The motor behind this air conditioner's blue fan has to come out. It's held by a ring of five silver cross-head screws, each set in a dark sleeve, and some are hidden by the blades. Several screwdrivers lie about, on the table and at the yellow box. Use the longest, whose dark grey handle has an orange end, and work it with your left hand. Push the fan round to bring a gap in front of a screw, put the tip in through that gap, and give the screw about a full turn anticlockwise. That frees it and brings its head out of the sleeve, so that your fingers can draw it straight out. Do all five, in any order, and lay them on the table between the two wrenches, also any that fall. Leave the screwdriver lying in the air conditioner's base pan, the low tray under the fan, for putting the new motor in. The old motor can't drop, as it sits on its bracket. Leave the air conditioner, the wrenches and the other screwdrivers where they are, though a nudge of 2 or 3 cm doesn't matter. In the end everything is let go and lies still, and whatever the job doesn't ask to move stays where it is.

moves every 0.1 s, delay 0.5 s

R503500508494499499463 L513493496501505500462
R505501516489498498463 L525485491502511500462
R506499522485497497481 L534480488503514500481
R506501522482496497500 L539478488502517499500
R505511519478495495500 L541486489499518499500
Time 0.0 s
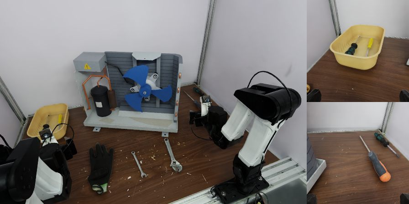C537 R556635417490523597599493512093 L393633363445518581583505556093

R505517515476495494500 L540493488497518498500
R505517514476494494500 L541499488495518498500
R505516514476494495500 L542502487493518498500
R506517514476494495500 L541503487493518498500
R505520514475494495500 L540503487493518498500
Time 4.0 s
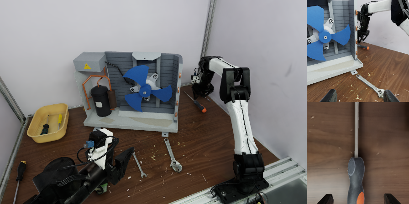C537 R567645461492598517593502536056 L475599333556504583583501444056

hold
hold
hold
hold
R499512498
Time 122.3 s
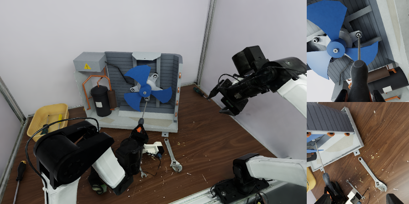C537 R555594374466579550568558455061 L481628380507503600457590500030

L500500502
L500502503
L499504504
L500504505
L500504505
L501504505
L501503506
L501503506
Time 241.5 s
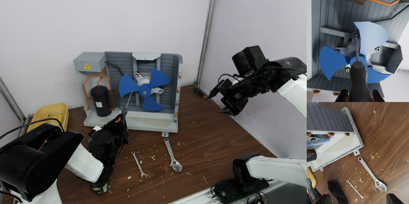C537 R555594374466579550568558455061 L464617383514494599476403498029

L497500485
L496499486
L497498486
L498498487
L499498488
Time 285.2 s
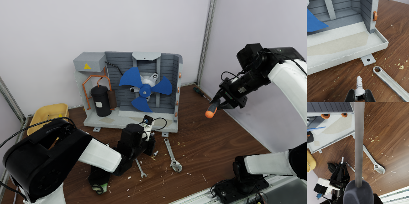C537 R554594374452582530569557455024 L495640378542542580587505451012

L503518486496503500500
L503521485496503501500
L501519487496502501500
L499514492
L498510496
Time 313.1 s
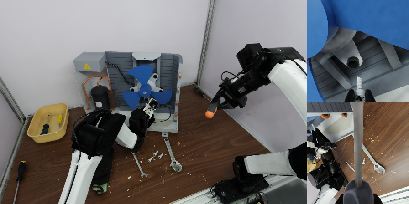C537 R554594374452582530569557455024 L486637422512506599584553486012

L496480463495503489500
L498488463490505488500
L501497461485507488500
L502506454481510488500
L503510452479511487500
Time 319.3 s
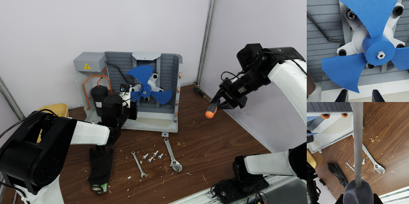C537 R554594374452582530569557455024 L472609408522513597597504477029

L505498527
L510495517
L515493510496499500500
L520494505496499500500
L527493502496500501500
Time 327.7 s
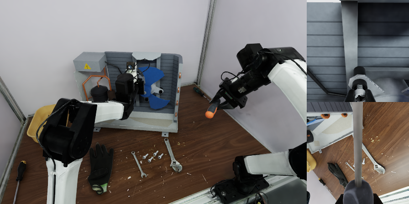C537 R554594374452582530569557455024 L476596432512500599599501488012

L497487453503499499500
L501496456500502500500
L505506459498504501500
L508517459495506502500
L508514469496505502500
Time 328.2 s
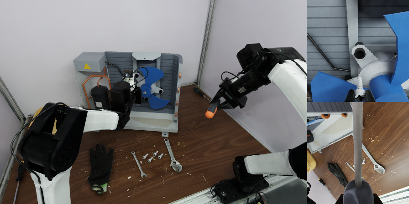C537 R554594374452582530569557455024 L474600420513505599599502487012

L510515471495506502500
L512518470494508502500
L515526463491509503500
L513522469492508503500
L513523469491508503500
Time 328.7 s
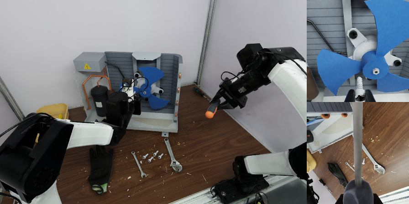C537 R554594374452582530569557455024 L475603403516509598599503483012

L512526468491509504500
L514533463489510504500
L512527469491508503500
L512527469491508504500
L512527467491508503500
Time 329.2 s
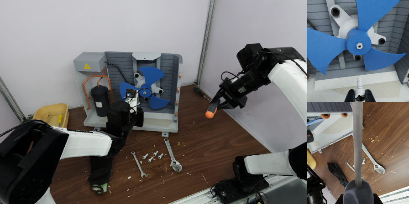C537 R554594374452582530569557455024 L480611394524517595597504475012

L513532462489510504500
L510526468491508503500
L509527468491508503500
L510528467490508503500
L513533462489509504500
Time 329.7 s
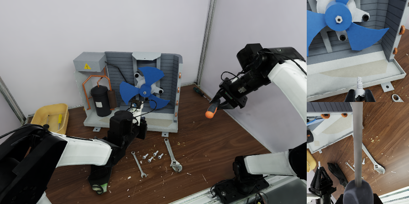C537 R554594374452582530569557455024 L485621385533528590593505464012

L510526468491508503500
L509528468491508503500
L508530467490508504500
L510534463489508504500
L507531469490507504500
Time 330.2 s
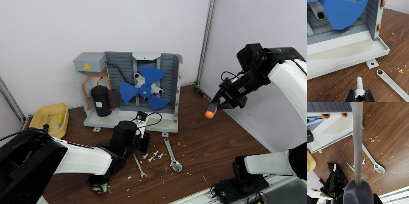C537 R554594374452582530569557455024 L490631374541539583589505454012

L503532475491505504500
L500533480492503504500
L500534480493503503500
L501528482495503502500
L500518487497502501500
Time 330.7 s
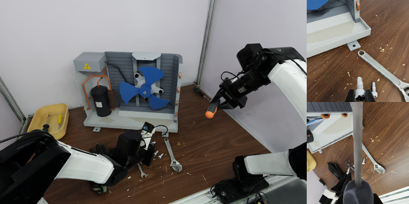C537 R554594374452582530569557455024 L496640364548547574583503444012

L500512490
L500511492
L499514492
L498516491
L497514491
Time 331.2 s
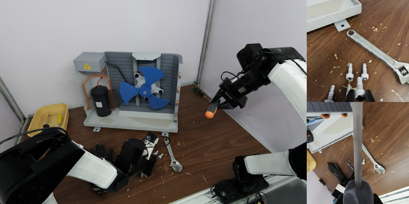C537 R554594374452582530569557455024 L497651359549555568580502441012

L497512491
L498508492
L498507492
L497505492
L497506492
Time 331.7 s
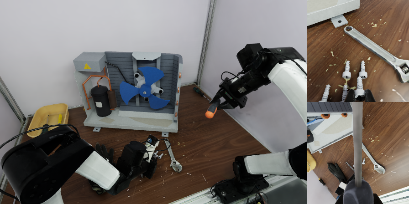C537 R554594374452582530569557455024 L497654359549555567580501440012

L497507491
L496507491
L497506492
L498503496
hold
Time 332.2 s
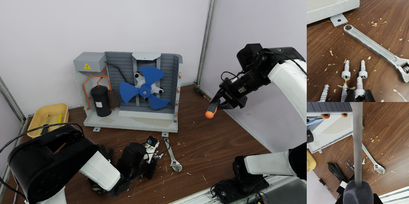C537 R554594374452582530569557455024 L498655359550554568580501440012

hold
hold
L500499500500500500514
L500499500500500500511
L500499500500500499506
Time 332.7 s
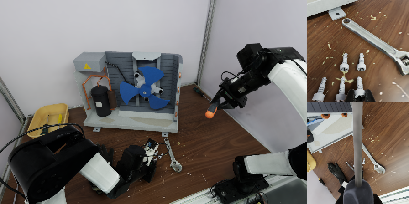C537 R554594374452582530569557455024 L497657357549556567580501440012

hold
hold
hold
R494503495502494496490 L500484500
R488507491504488492490 L499469501
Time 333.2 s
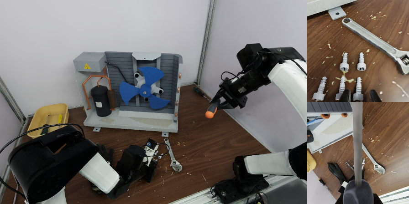C537 R554594374452582530569557455024 L497657357549556567580501440023

R489507492504489492490 L499469501
R492509493505490491490 L490470507500497501500
R494509495506490490490 L481478510497494503500
R493509495506490490490 L477483510496493504500
R493509495507490490490 L472480515497491503500
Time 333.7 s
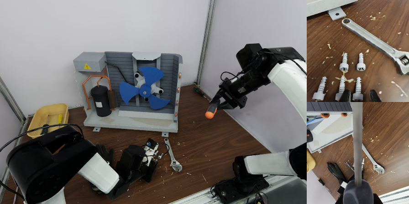C537 R554594374452582530569557455024 L497656357550556567580501440023

R493509496507490490490 L468481517497489502500
R493509496507490490490 L465484518497488502500
R492509497507490490490 L464482519498488502500
R492510497507490489490 L465480519498488502500
R492510498507491489490 L466479519498489501500
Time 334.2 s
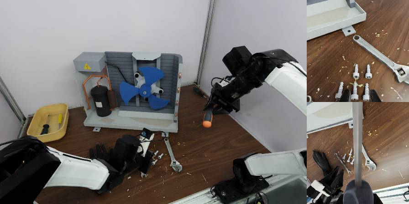C537 R548597369455586524582550473024 L493643359548553570582500443023

R491512499507490488490 L465477519499489501500
R490513499508489487490 L464477519499488501500
R492511501507491489490 L472482515498491501500
R491512503508490489490 L475483513499492501500
R489513504509488487490 L477484512499493501500
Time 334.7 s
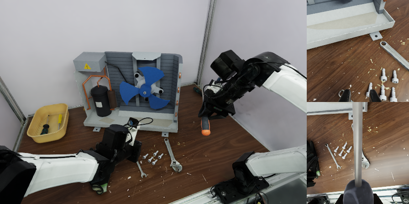C537 R542600364461589521591541495024 L479636366536554576590500457023

R485515504510484485490 L483487508499495501500
R483516505511482484490 L490488506500497500500
R483516510512482485490 L497490503
R482515513512481485490 L497491502
R481516518512480485490 L497490503
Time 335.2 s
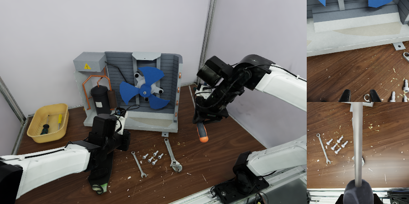C537 R536603361468593520595529514024 L467630373525555580595501470023

R480516521512479485490 L498490503
R478514525513479486490 L498491503
R476512529513478486490 L499494502
R474511534514477487490 L499498501
R473511538513477487490
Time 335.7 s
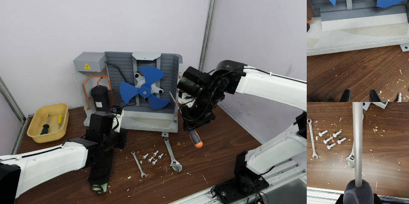C537 R528610361480596520591511540024 L464629374522556580596501473023

R482506530511483490490
R482506532511484490490
R483506536511484489490
R485506535510486490490
R484510537510485489490
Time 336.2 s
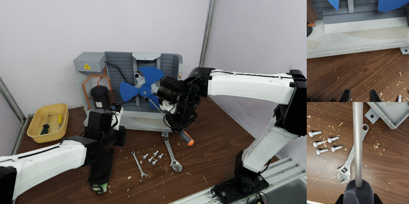C537 R519618367490597523579493561024 L463627374522555580596501473023

R484510537510484488490
R486507534510486489490
R483509536510485488490
R484510538511484487490
R486508534510486489490
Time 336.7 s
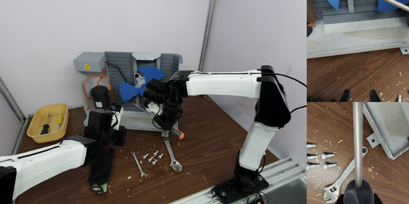C537 R509625378496596529560480577024 L463626374522555580596501473023

R486510536510486488490
R485510538510484487490
R486507535509487488490
R487512536509487488490
R489515537509486487490
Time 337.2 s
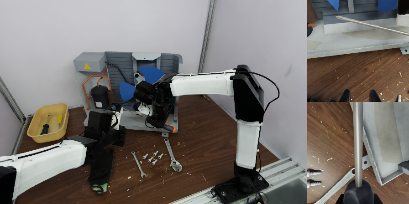C537 R500630388500594534541469586024 L463626374522555580596501473023

R491513534509488488490
R494518534508491490490
R499519531507494492490
R501515526506496494490
R503514523506498496490
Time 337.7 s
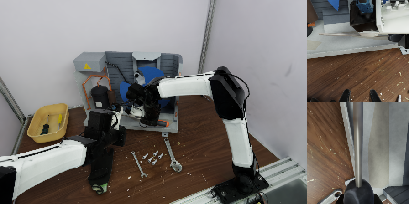C537 R493637398502592540522461589024 L463626374522555580596501473023

R504513520505499496490
R505515518505500496490
R508518515504501495490
R510518512503501495490
R510516511503502495490
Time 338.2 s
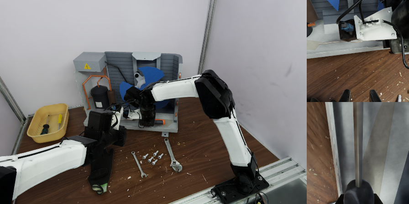C537 R490645407504590543509456590024 L463626374522555580596501473023

R510515511503502495490
R509515511502502495490
R510515510502502495490
R511514509502501495490
R510511508502501495490
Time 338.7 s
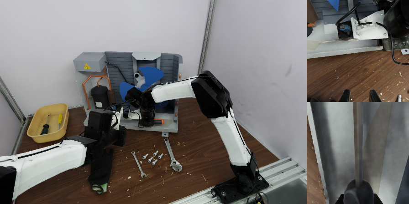C537 R489648411502589545508455589024 L463626374522555580596501473023

R510509506502501495490
R509508505502502495490
R509508504502502495490
R510508504502502495490
R509508504502502495490
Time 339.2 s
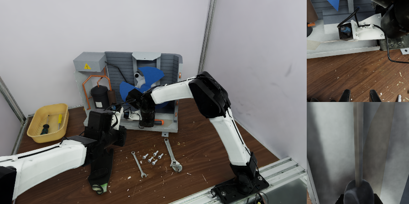C537 R489651413502589546508454589024 L463626374522555580596501473023

R509507503502501495490
R508505503501501496490
R506503501
R505503500
R503503499
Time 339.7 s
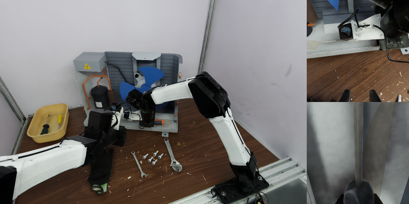C537 R489652414503589546508454588024 L463627375522555580596501473023

R503503498
R502503498
R502503498
R502503498
R502503498
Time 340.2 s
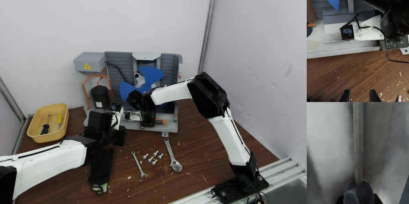C537 R490653415506587548508451587024 L463626375522555580596501473023

R502503498
R502503498
R502503499
R501503499
R501502499
R501502499
R501502499
R501502499
R501502499
R501502499
R501502499
R501502499
R501502499
R501502499499500500518
R501502499499500500518
R501502499499500500516
R500506493497499499500
R500506493497499500500
R500506493496499500500
R499492484496499500500
R498476476496499500500
R501461465496499499500
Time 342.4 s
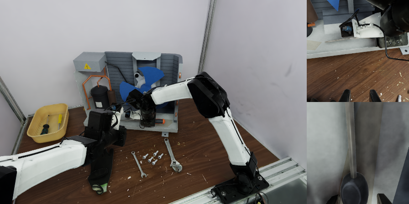C537 R491652416506586551508449586040 L463626375522555580596501473023

R502447457497499501500
R505433451500500504500
R500438464502500508500
R506440461502501508500
R512446461502502507500
R519446455502502507500
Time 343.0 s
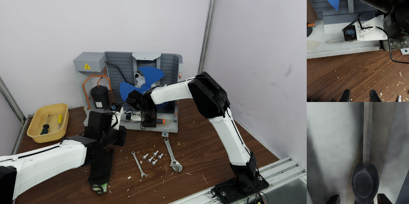C537 R493651412511588547505452588041 L463626375522555580596501473023

R516446457503501508500
R512449464504501509500
R505461479504502508500
R502473489504502507500
R498480495504502507500
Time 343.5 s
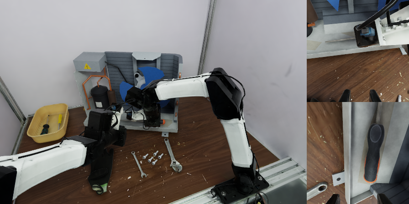C537 R498636397512588545504454589041 L463626375522555580596501473023

R496480497504501507500
R494479498504501508500
R494478498504501508500
R494479498504501508500
R494482499504500507500
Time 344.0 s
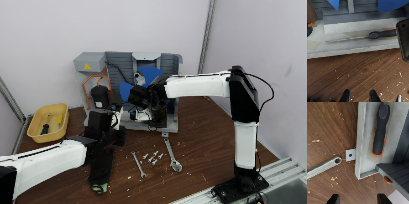C537 R503627387512589545504455589041 L463626375522555580596501473023

R495489501503500505500
R496495502
R497500502
R497500502
R497500501
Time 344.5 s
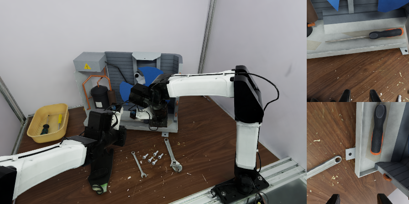C537 R503624386509588546506453588041 L463626375522555580596501473023

R498501501
hold
hold
hold
hold
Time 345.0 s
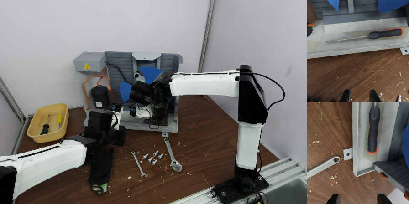C537 R502622386507588548507452587041 L463626375522555580596501473023

hold
hold
hold
hold
hold
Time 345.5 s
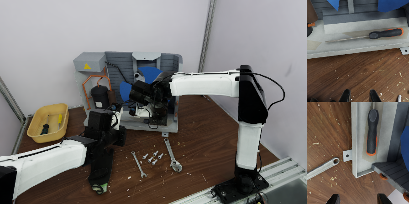C537 R502622386506587548508451587041 L463626375522555580596501473023

hold
hold
hold
hold
hold
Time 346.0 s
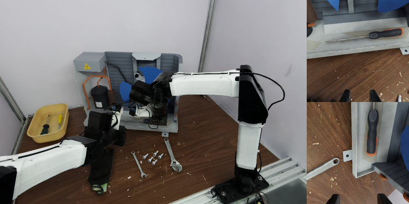C537 R502622386506587548508451587041 L463626375522555580596501473023

hold
hold
hold
hold
hold
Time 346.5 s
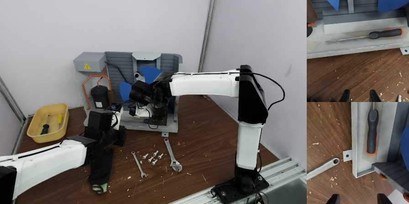C537 R502622386506587548508451587041 L463626375522555580596501473023

done
